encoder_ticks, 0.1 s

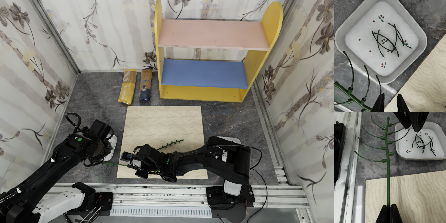R joints 70 101 43 23 -7 -6, 132 125 62, 15 80 -57, 98 -18 1, 5. L joints -26 61 43 -58 -9 -62, 193 242 95, 28 5 -96, 56 -82 12, 16. Camera -123 -50 894, 54 0 -84, -4 -100 -3
2841,3196,2542,2308,1964,1981,5,1755,2739,2534,1385,1949,1346,16

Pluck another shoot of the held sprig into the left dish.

2841,3196,2542,2308,1964,1981,0,1754,2734,2514,1386,1945,1353,17
